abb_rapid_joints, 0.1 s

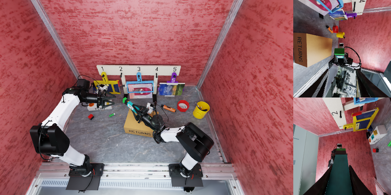R joints 44 94 33 71 -7 105, 308 19 247, 62 77 17, -6 26 -96, 33. L joints 0 92 85 -58 71 -26, 330 143 296, 13 -94 -31, 6 -31 95, 64. Camera -125 -63 881, 63 0 -77, 1 -100 0
T_ROB_R: MoveAbsJ [43.7,93.6,33.2,71.2,-7.3,105.1], vmax, fine, tool0;
T_ROB_R: g_MoveTo 33.4;
T_ROB_L: MoveAbsJ [-0.2,91.9,84.5,-58.4,70.7,-26.2], vmax, fine, tool0;
T_ROB_L: g_MoveTo 64.5;

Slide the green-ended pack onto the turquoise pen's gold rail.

T_ROB_R: MoveAbsJ [44.3,92.9,34.0,71.6,-7.4,106.4], vmax, fine, tool0;
T_ROB_R: g_MoveTo 0.0;
T_ROB_L: MoveAbsJ [-0.2,91.3,83.6,-59.2,71.6,-25.5], vmax, fine, tool0;
T_ROB_L: g_MoveTo 65.3;
